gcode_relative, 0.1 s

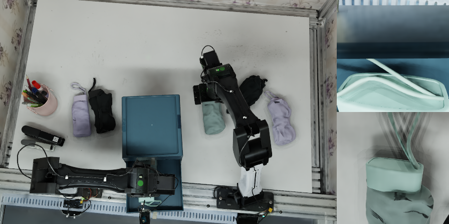R 344 -160 76, -1 0 -100, 19 -98 0, 87. L 8 42 115, -1 -3 -100, -12 99 -3, 47. Camera -83 -37 1455, 26 2 -97, 8 -100 0

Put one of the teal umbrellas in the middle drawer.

T1 G91 G1 X0.0 Y0.0 Z0.0 A0.0 B0.0 C0.0 S87.0
T2 G91 G1 X0.0 Y0.0 Z0.0 A0.0 B0.0 C0.0 S2.4
